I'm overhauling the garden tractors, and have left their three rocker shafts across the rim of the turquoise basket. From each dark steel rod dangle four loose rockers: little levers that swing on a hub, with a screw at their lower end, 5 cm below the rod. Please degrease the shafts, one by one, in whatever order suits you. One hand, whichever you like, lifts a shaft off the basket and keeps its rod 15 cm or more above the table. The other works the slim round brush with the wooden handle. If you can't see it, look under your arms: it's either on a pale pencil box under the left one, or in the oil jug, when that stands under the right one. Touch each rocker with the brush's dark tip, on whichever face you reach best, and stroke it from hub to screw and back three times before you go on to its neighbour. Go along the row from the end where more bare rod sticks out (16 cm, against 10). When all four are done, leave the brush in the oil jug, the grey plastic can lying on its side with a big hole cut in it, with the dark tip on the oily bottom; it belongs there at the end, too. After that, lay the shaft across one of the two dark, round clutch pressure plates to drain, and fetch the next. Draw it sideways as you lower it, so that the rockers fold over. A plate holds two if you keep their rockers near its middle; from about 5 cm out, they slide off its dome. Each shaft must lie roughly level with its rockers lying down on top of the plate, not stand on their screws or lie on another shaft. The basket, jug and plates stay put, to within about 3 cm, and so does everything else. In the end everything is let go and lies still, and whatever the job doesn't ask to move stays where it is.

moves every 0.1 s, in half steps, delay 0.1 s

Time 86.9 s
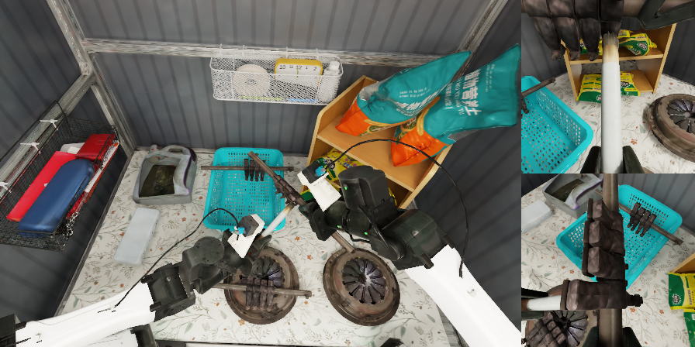C551 R533632324451566557576501565016 L518651319573521565567500426014

L506514502
L496492494500500498490
L489476491504500494490
L483460487505500490490
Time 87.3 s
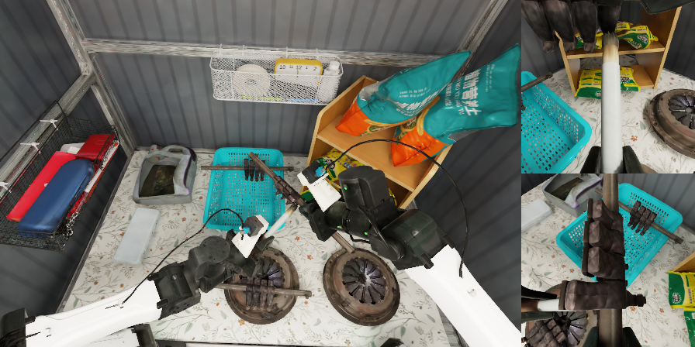C551 R533632324451566557576501565016 L518652319573521565567499426014

L479446483509500485490
L483458487507500489490
L491476493504500494490
L502506500498500500490
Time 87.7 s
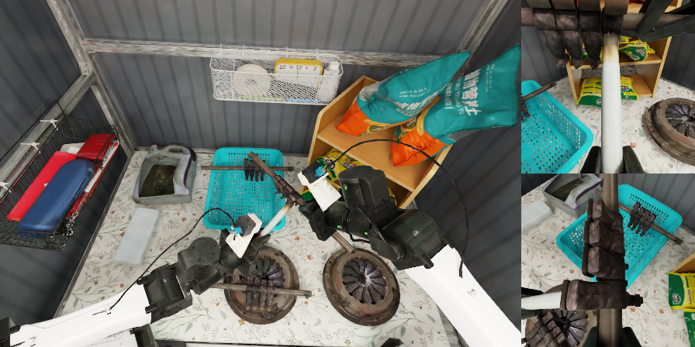C551 R533632324451566557576501565016 L516646318574515566567498426014

L510524503496500506490
L515540507493500511490
L519550509491500513490
L512532505495500508490
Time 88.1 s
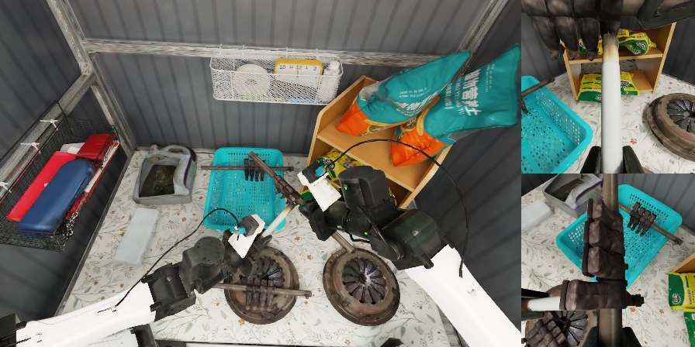C551 R533632324451566557576501565016 L518651319573521565567499426014

L504514502
L494494496502500498490
L487476493504500494490
L483460487505500490490
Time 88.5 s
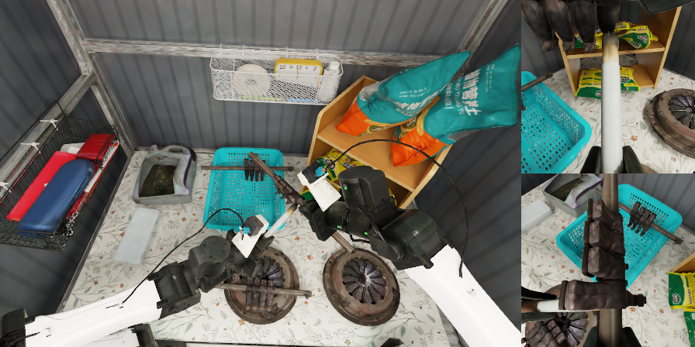C551 R533632324451566557576501565016 L518652319573521565567499426014

L477448485509500485490
L483460487507500489490
L489478493504500494490
L502508500498500502490
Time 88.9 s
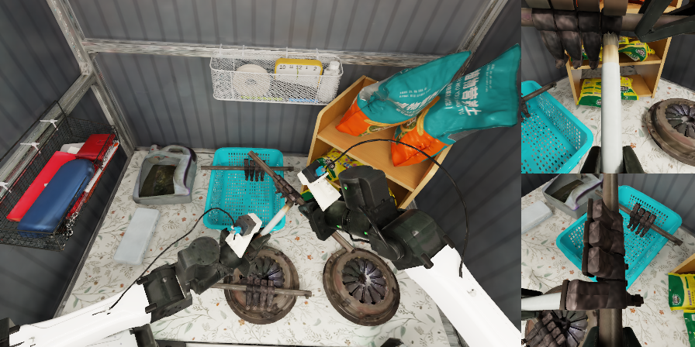C551 R532632324451566557576501565016 L516645318574515566567498426014

L510526503496500506490
L515542507493500511490
L517552509491500513490
L510534505495500508490
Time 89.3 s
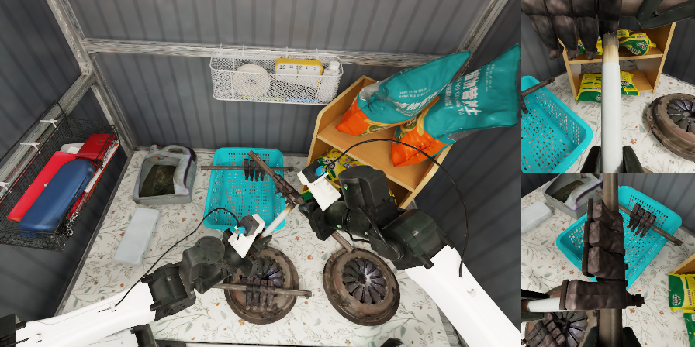C551 R532632324451566557576501565016 L518651319573521565567500426014

L504516502
L496494496502500498490
L489478493504500494490
L483462489505500490490
L479448485509500485490
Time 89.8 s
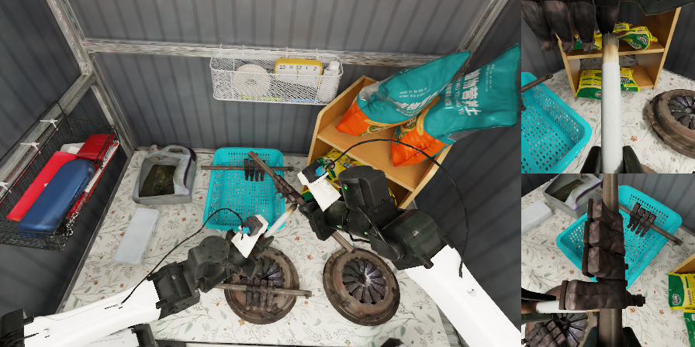C551 R533632324451566557576501565016 L518650319573520565567499426014

L483460487507500489490
L489478493504500494490
L491510493500500500490
L487530489498500502490
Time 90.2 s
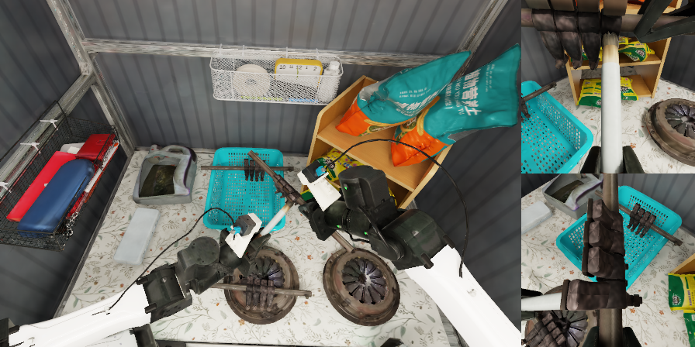C551 R533632324451566557576501565016 L516646318574516566567498426014

L480530497498496502490
L472526508498492502490
L481496517502492498490
L489478519504494496490
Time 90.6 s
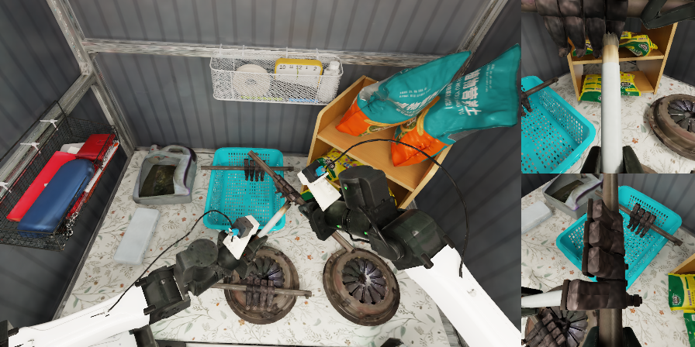C551 R533632324451566557576501565016 L514648319572517567569499427014

L499472512504496494490
L507466512504498494490
L507482508
L502498504500498500490
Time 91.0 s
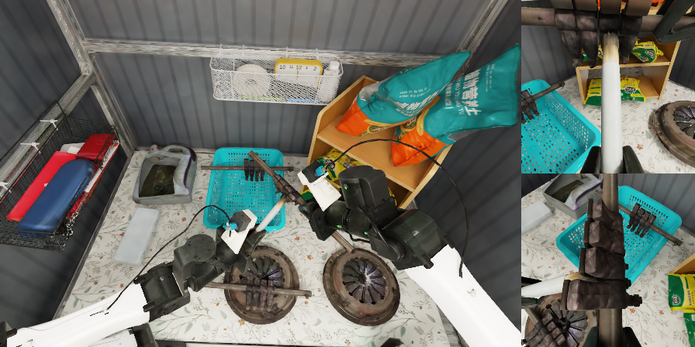C551 R533632324451566557576501565016 L514645321571515569570498428014

L498506500
L498504500
L498504500
L498504500
L498504500
L498504500
L498504500
L498504500
L500504500
L500504500
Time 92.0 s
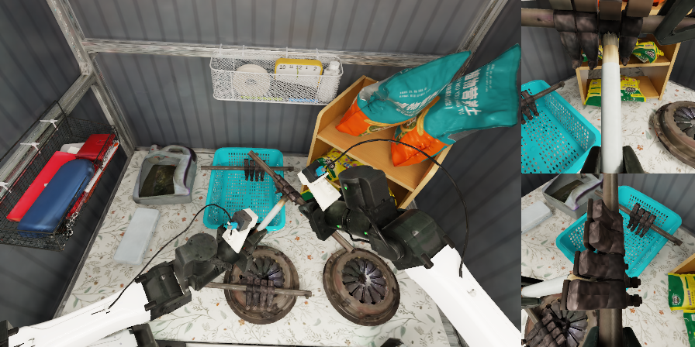C551 R533632324451566557576501565016 L514645321571515569570498428014

L498504500
hold
hold
hold
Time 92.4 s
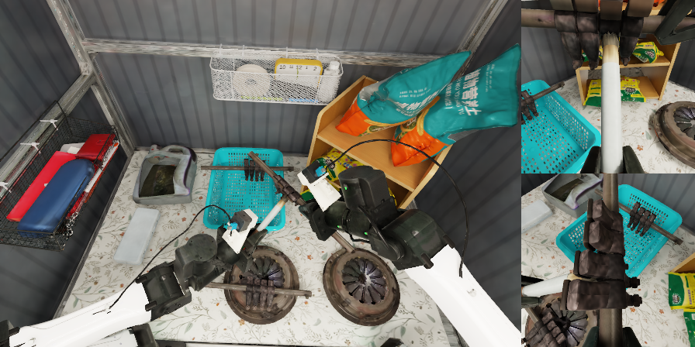C551 R533632324451566557576501565016 L514646321571515569570498428014

hold
L496496498
L494492498500500498490
L500508502498500502490
L506524506494500506490
L513542509493500511490
L517556513489500515490
L511544509491500513490
L504524506495500508490
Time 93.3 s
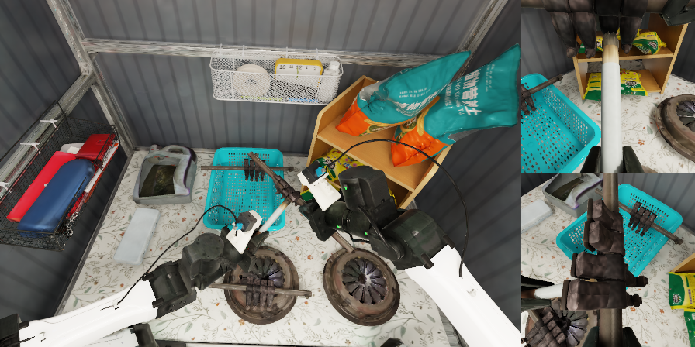C551 R533632324451566557576501565016 L516652323570521568570499428014

L496492498500500500490
L489474493504500494490
L483458489505500490490
L479448487509500487490
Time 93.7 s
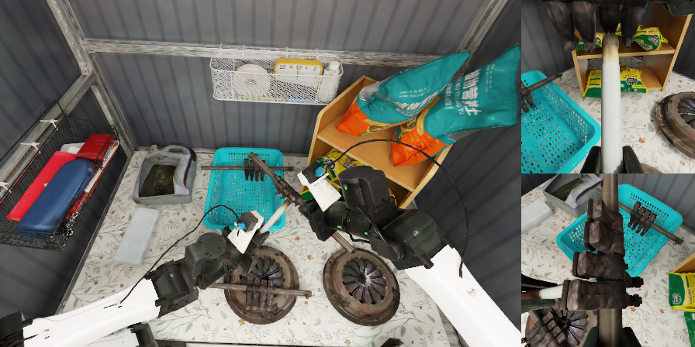C551 R533632324451566557576501565016 L515650322571519568570499428014

L485464491505500492490
L494482494
L504512502498500504490
L511528507495500508490
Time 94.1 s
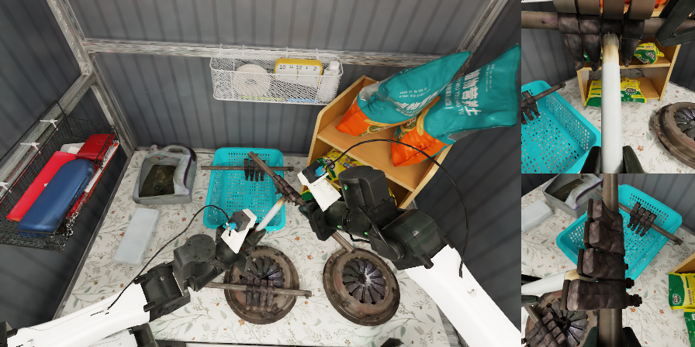C551 R533632324451566557576501565016 L513645321571514569570498429014

L517544511491500513490
L519558511489502515490
L513540507493502511490
L506518504496502506490
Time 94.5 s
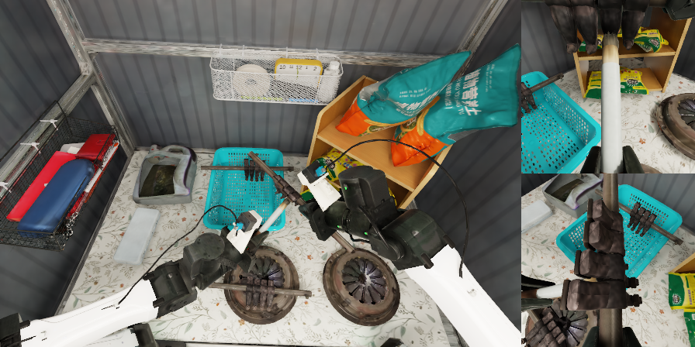C551 R533632324451566557576501565016 L516651323570520569570499429014

L498498496498500500490
L491480493502502496490
L485466489505502492490
L481452485507502489490
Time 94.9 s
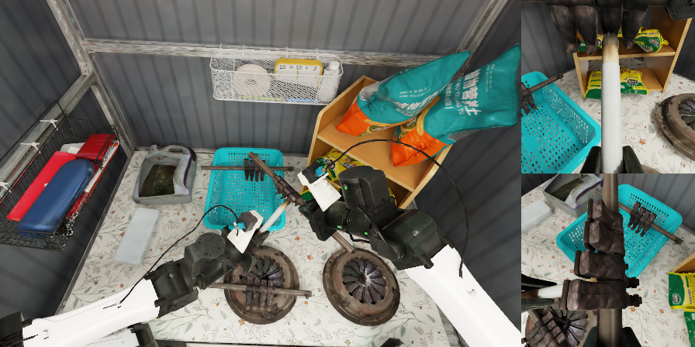C551 R533632324451566557576501565016 L515650322570518569570499429014

L487464489505502492490
L493482492
L506512500496502504490
L512532505493502509490
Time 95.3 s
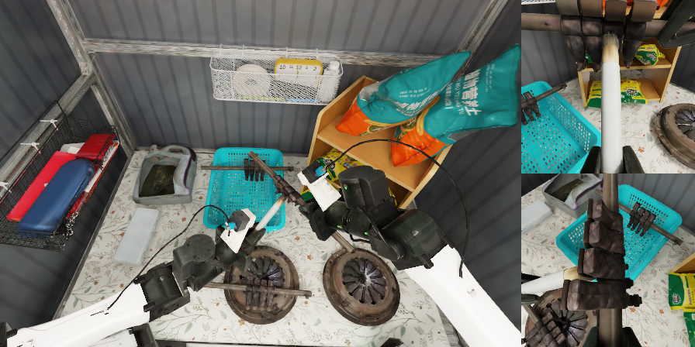C551 R533632324451566557576501565016 L513645321571514569570498429014

L519548509491502513490
L521558511489502517490
L515540507491502511490
L508520501494502506490
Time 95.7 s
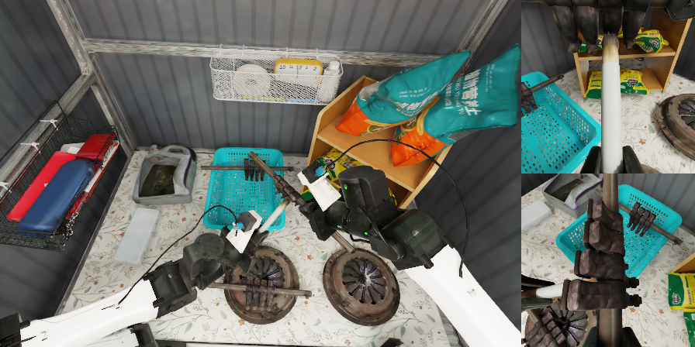C551 R533632324451566557576501565016 L516652323570520569570499429014

L498496496498502500490
L491480493502502496490
L487464487506502494490
L481452483507502489490
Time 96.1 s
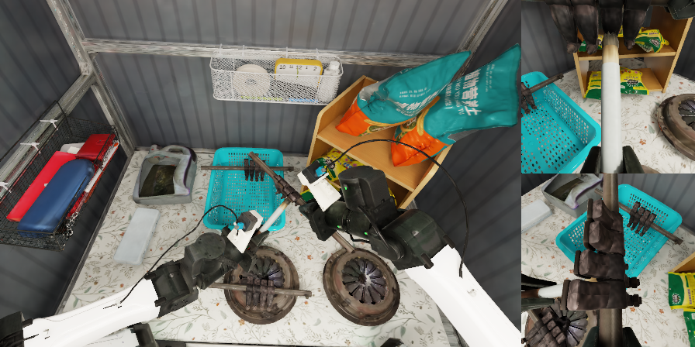C551 R533632324451566557576501565016 L515650323570518569570499429014

L487464487505502492490
L493484492
L495516490496502504490
L491536487494502506490
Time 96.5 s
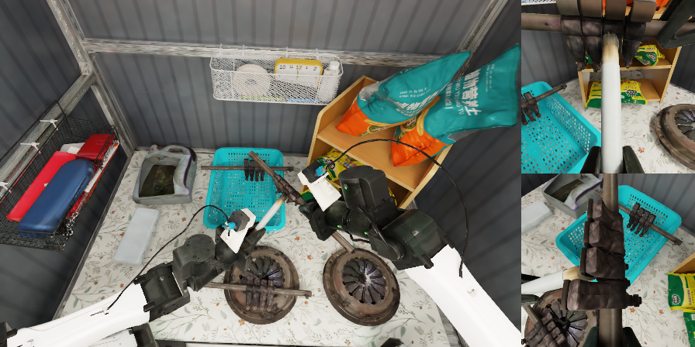C551 R533632324451566557576501565016 L513645321571514569570498429014

L484534497494498506490
L479522509496494504490
L485488519500494500490
L491470521502494496490
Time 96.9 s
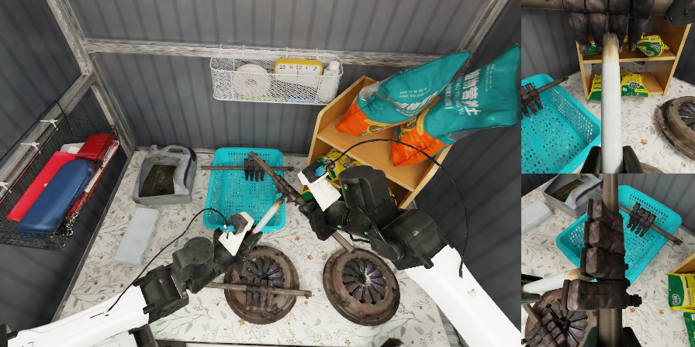C551 R533632324451566557576501565016 L510649322569516571572499431014

L503464514
L511460511
L511476509
L506496506
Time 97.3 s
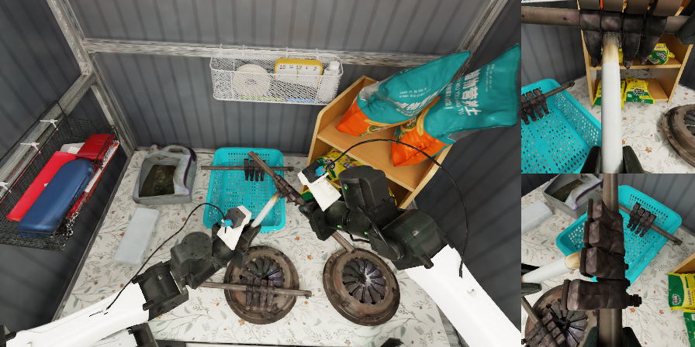C551 R533632324451566557576501565016 L511645324568514572573498432014

L502506502498500502490
L502504502
L502504502
L502504502
L502504502
L502504502
L502504502
hold
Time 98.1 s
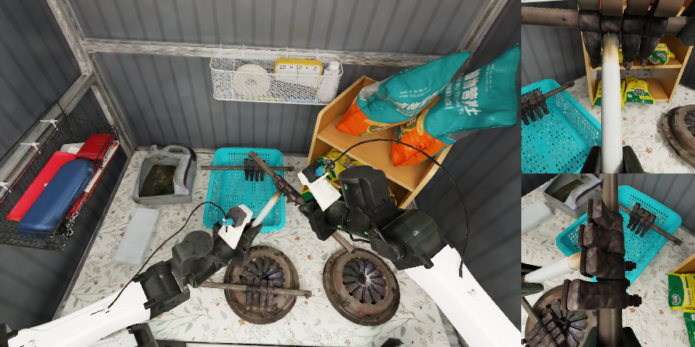C551 R533632324451566557576501565016 L511646325568515572573498432014

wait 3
L498490498
L494484496502500498490
L500500500498500502490
L506514504496500504490
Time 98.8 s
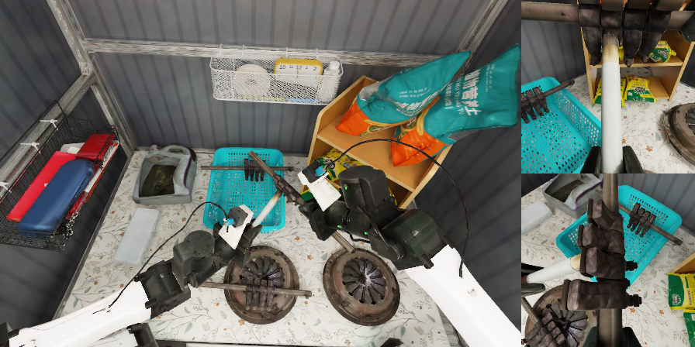C551 R533632324451566557576501565016 L511647325568516572573499432014

L513528507495502508490
L517540511491502511490
L511528507495500508490
L506508504
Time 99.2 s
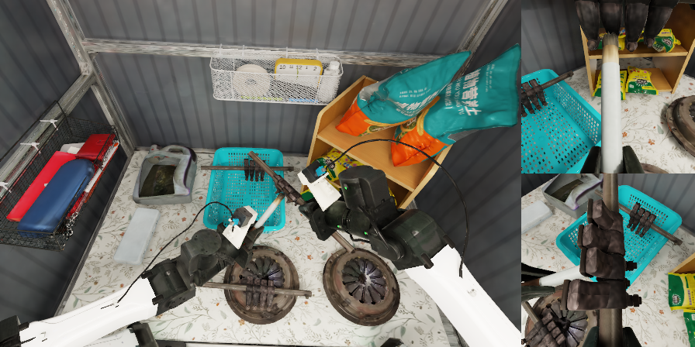C551 R533632324451566557576501565016 L513652326567521571573499432014

L496488496502500498490
L489470491506500494490
L485454487507500489490
L481442483511500487490
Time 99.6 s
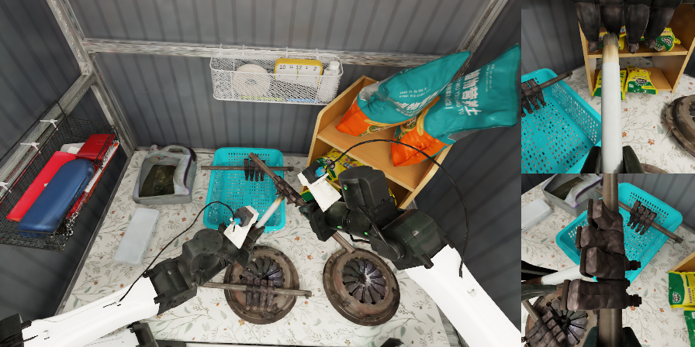C551 R533632324451567557576501565016 L512650326567519572573499432014

L485454487507500489490
L491470491506500494490
L502500500500500500490
L510522505496500506490
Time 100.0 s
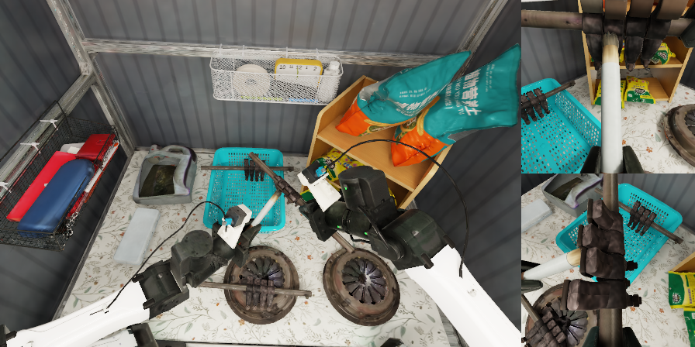C551 R533632324451566557576501565016 L510646325568515572573498432014

L515536509493500511490
L517546511491500513490
L511528507494500506490
L506510502
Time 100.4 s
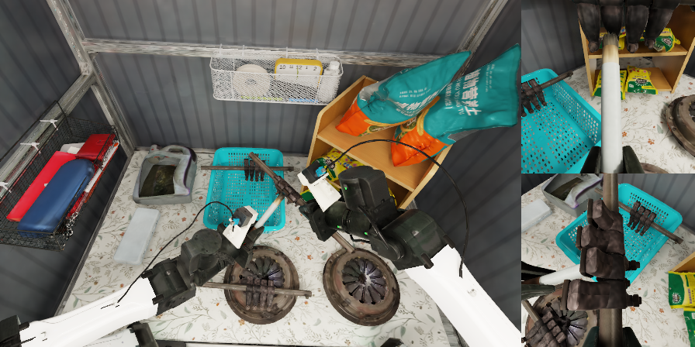C551 R533632324451566557576501565016 L513652326567521571573500432014

L496488496502500498490
L491470491506500494490
L485456487507500489490
L481442483511500487490
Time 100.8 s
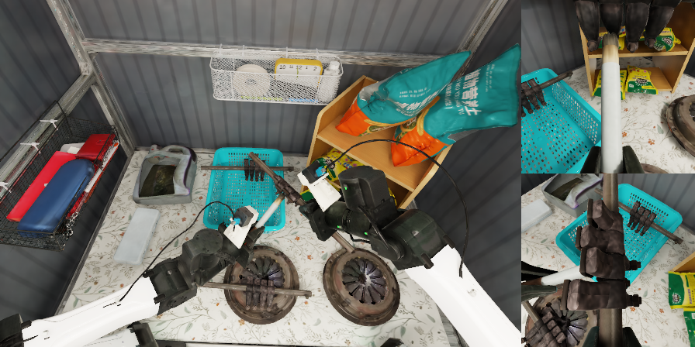C551 R533632324451566557576501565016 L512650326567519572573499432014

L485454487507500489490
R500504498 L491472491506500494490
R502504498 L504502500500502502490
R502504498 L510522505494502506490
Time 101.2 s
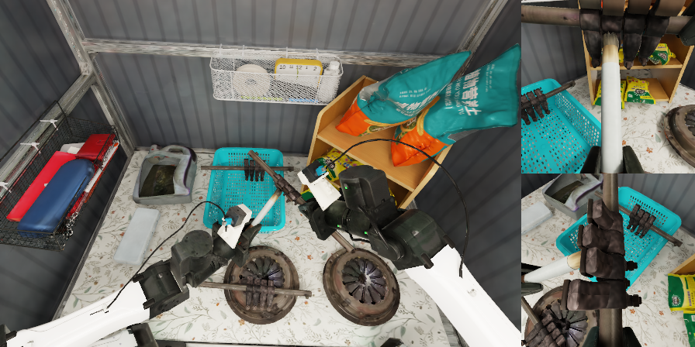C551 R532631325451565557576501565016 L510645325568515572573498432014

R502504498 L515538509493502511490
R502504498 L517546511491500513490
R502504498 L512528505495500508490
R502504498 L506512500
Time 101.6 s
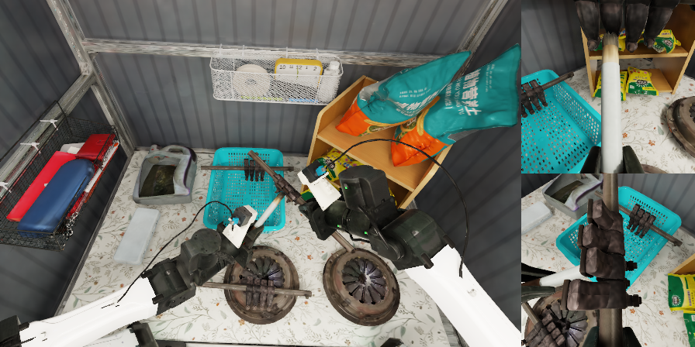C551 R533632324451566557576501565016 L513651327567520572573499432014

L497492492500502500490
L491476489504502496490
L487460485507502491490
L483444481509502487490
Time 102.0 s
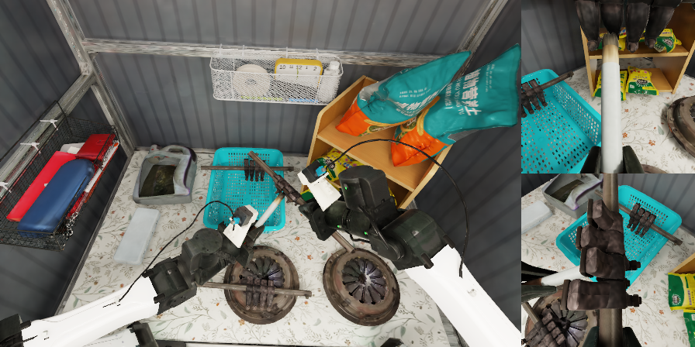C551 R533632324451566557576501565016 L512650326567519572573499432014

L487456485507502489490
L493472488506502494490
L495508488500502500490
L491532487496502504490
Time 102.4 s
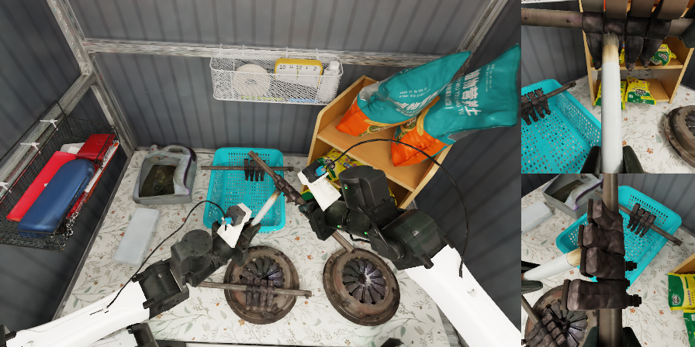C551 R533632325451566557576501565016 L510645325568514572573498432014

L484532497496498504490
L478520507498494502490
L485490515502494498490
L493470516504496496490
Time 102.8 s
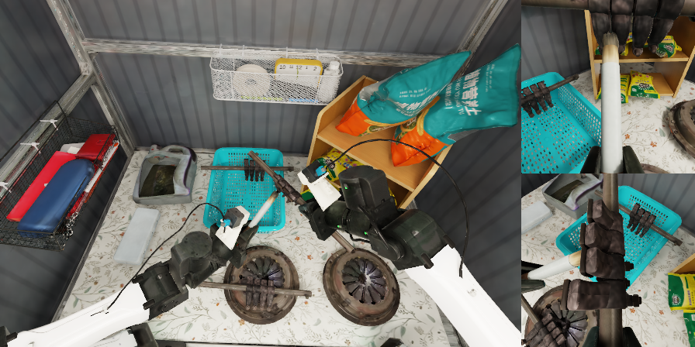C551 R533632325451566557576501565016 L508649326565517574575499434014

L503464512504498494490
L511460511506500494490
L508478505502500498490
L506494502
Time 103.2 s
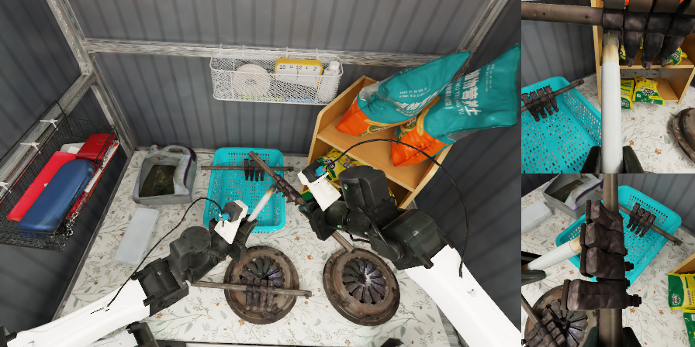C551 R533632325451566557576501565016 L508646328564516575576499435014

L502498498
hold
hold
hold
L502496498
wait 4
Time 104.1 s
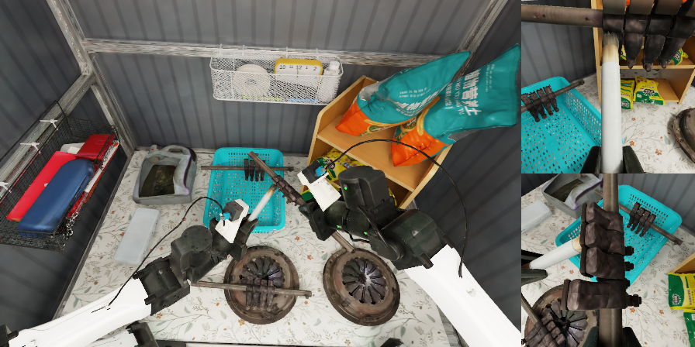C551 R533632324451566557576501565016 L508646328564515575576499435014

hold
hold
L498494496
L496488494502502498490
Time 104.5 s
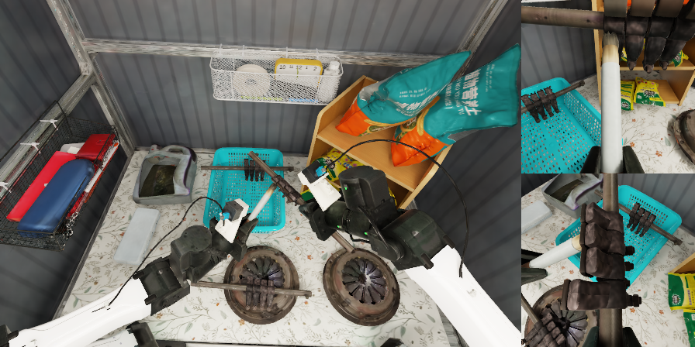C551 R533632324451566557576501565016 L508645329564515575576498435014

L500504498498502502490
L506522504494502506490
L515540507491502511490
L519556509489502513490
L514544505491502511490
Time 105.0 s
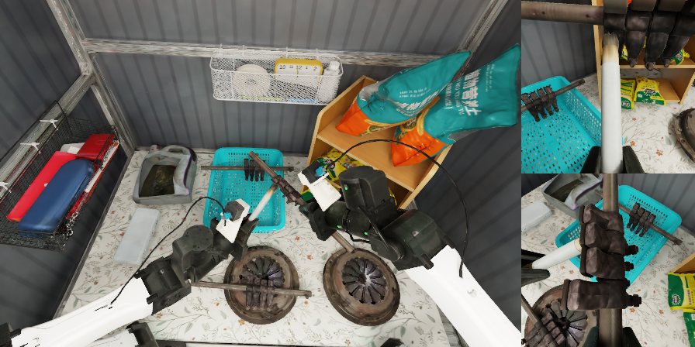C551 R533632324451566557576501564016 L509649330564518575576499435014

L508524501494502506490
L498494496500502500490
L491476493504502496490
L487460487507502491490
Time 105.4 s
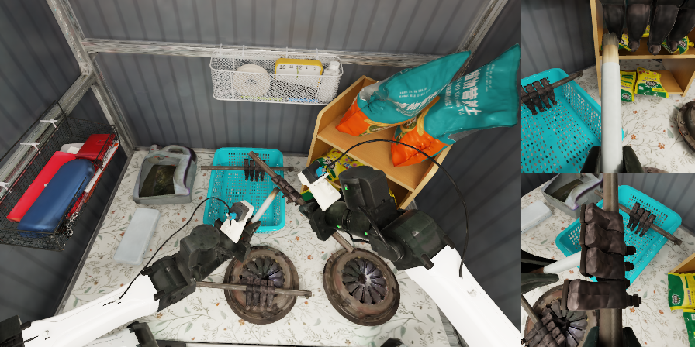C551 R533632324451566557576501565016 L510651330563520575576499435014

L485448481509502489490
L489462485507502491490
L495480492
L506514502496502504490
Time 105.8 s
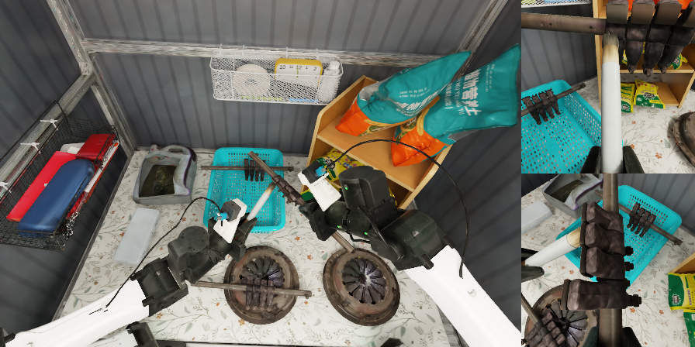C551 R533632324451566557576501565016 L507644328564513576576498435014

L513534507493502509490
L517548511489502513490
L519560513487502515490
L515544507491502511490
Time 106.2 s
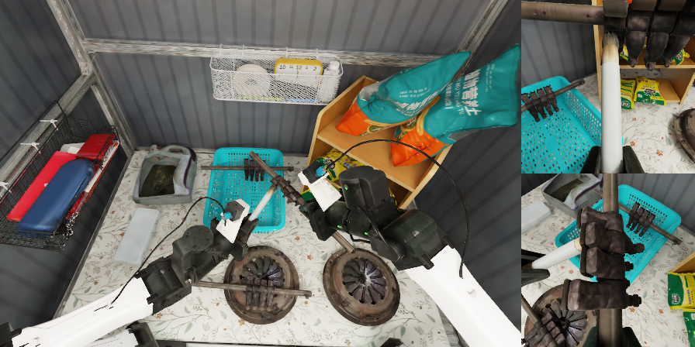C551 R533632324451566557576501564016 L509649330564518575576499435014

L508524501494502506490
L500494494500502500490
L491476491504502496490
L487460487505502492490
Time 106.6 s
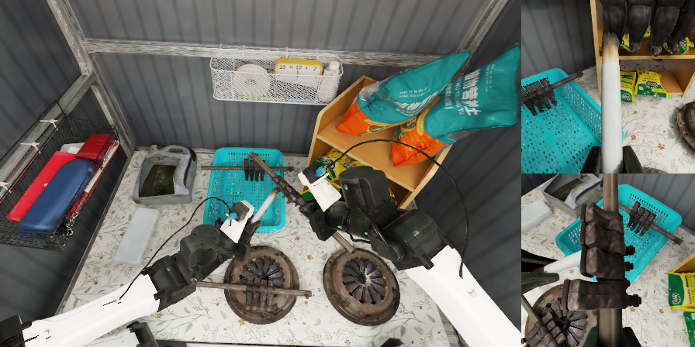C551 R533632324451566557576501564016 L510651330563519575576499435014

L483448483509502489490
L489462485505502492490
L495480490
L506512500496502504490
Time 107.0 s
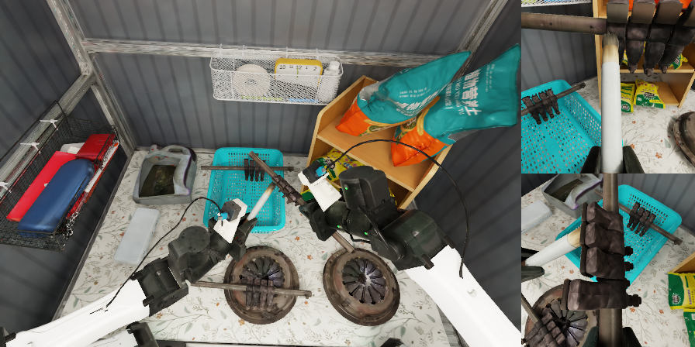C551 R533632324451566557576501564016 L507644328564513576576498436014

L513532507493502509490
L517548511489502513490
L519558513487502515490
L513542507491502511490
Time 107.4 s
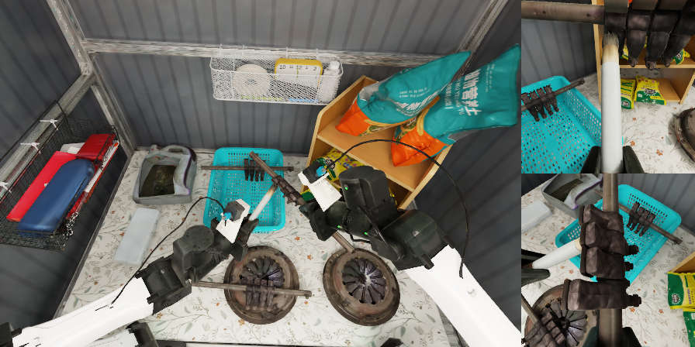C551 R533632324451566557577501564016 L509649330564518575576499435014

L508522501494502506490
L500492494500502500490
L493474490504502496490
L487460487507502491490
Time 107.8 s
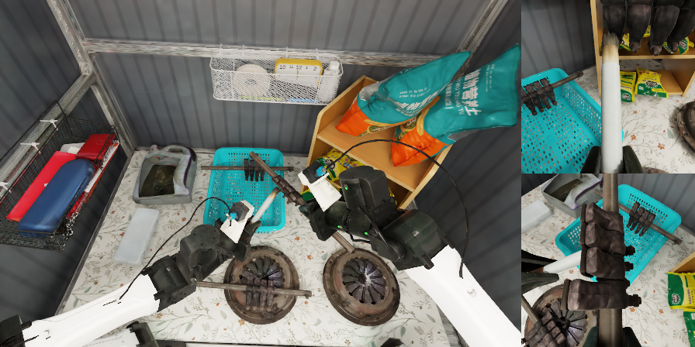C551 R533632324451566557577501564016 L510651330563520575576499435014

L483448483509502489490
L487460487507502491490
L493482492
L498510494498502502490
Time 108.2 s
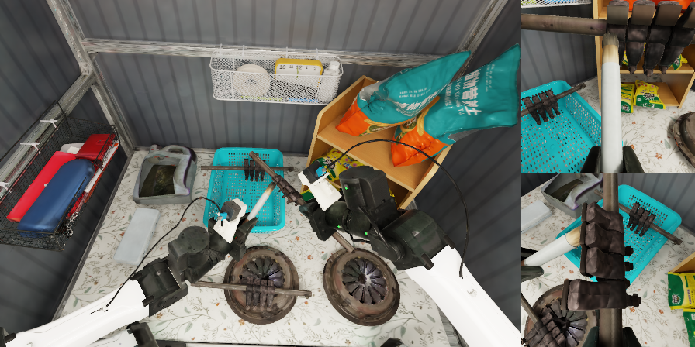C551 R533632324451566557577501564016 L507644328564512576576498436014

L497524492496502504490
L497532490494504506490
L495530490494502506490
L497520492496502504490
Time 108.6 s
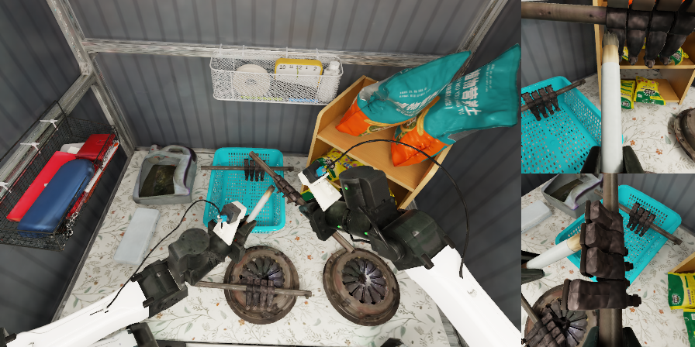C551 R533632324451566557577501564016 L507647328564515575576499436014

L495500488500502500490
L491486489502502498490
L491484491
L493492492
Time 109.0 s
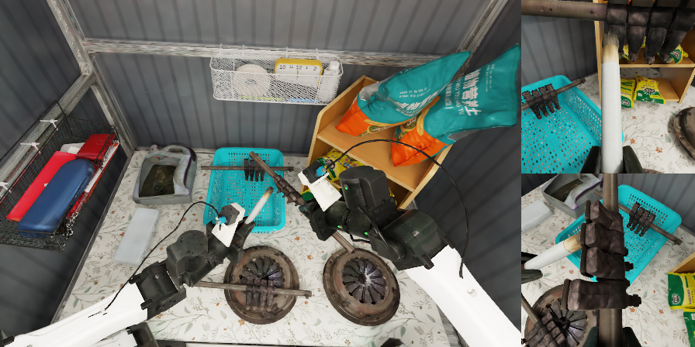C551 R533632324451566557577501564016 L506646327564513576576498436014

L498502496
L500506496
L502506496
L502506496
L500506496
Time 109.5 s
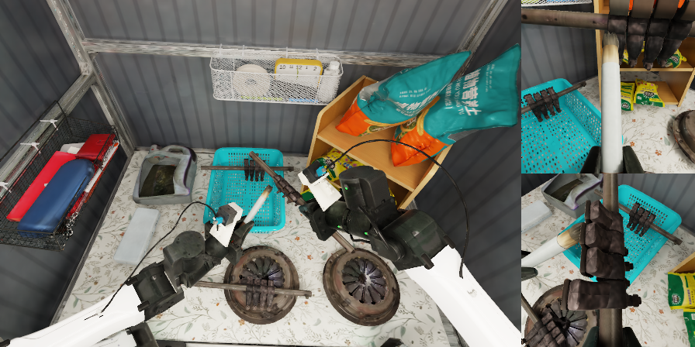C551 R533632324451566557577501564016 L505645327564513576576498435014

L500504496
hold
hold
hold
